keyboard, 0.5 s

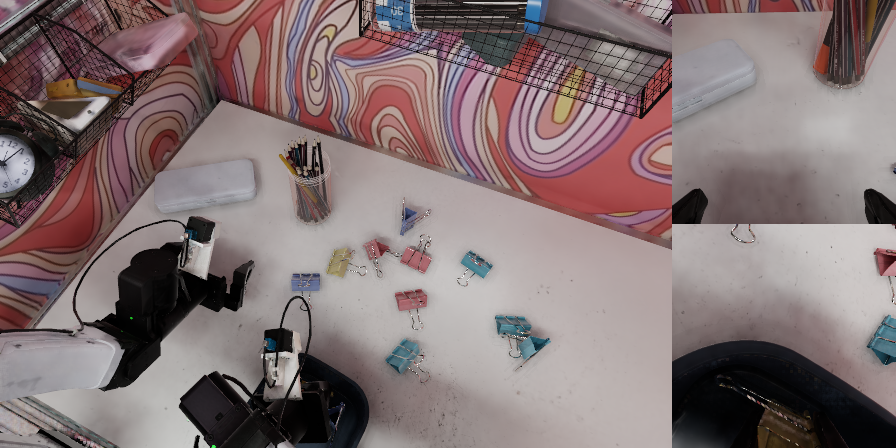R -34 675 125, 34 78 53, 92 -38 -2, 30. L -194 655 338, 33 49 81, 92 2 -39, 93. Camera 722, 0 85 53, 100 0 0

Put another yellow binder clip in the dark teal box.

R> z13 L> a4 r7 s10 x27
